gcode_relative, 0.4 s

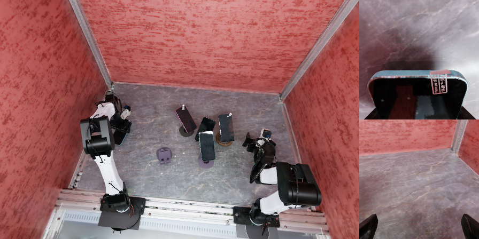R 369 -335 89, 95 -16 -27, -17 -99 -1, 95. L 388 402 14, 6 -5 -100, -26 -96 3, 72. Camera -119 45 961, 54 3 -84, 8 -100 1

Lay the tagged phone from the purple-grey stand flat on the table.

T2 G91 G1 X-0.1 Y-1.3 Z0.5 A0.0 B0.0 C0.0 S57.4
